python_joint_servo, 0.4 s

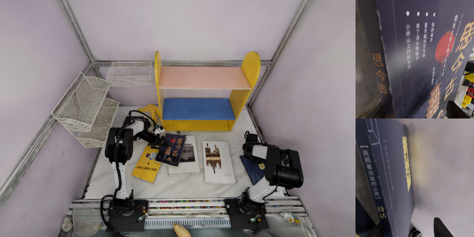R joints -15 95 38 -12 55 -24, 241 -503 49, -2 -84 -53, -1 -53 84, 45. L joints -7 121 81 -60 50 15, 333 133 51, -20 -75 -63, -20 -60 77, 62. Camera -117 50 893, 63 -1 -78, -1 -100 0
right.servo_j([-0.257, 1.654, 0.657, -0.217, 0.958, -0.421])
right.gripper.move(0.045)
left.servo_j([-0.115, 2.118, 1.412, -1.055, 0.879, 0.268])
left.gripper.move(0.062)

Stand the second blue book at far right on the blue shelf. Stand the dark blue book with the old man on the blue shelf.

right.servo_j([-0.299, 1.663, 0.656, -0.177, 0.896, -0.498])
right.gripper.move(0.028)
left.servo_j([-0.108, 2.114, 1.422, -1.144, 0.948, 0.277])
left.gripper.move(0.039)
